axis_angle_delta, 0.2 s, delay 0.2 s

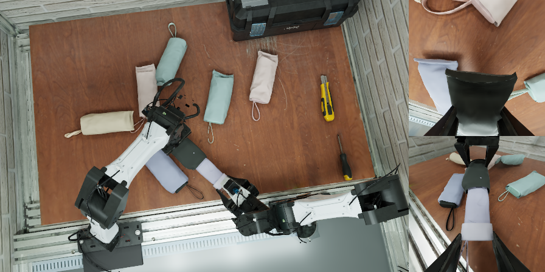R 100 -74 72, 65 55 -52, 64 -77 0, 52. L 265 65 77, -2 0 -100, 59 -80 -1, 51. Camera 67 4 1193, 17 -3 -98, -15 -99 1

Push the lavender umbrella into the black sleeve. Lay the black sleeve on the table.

right position: 0.1 0.1 0.3; rotation: 0.92 -0.20 -0.34 1.2; gripper: 4.0
left position: 0.0 0.0 0.0; gripper: 4.1
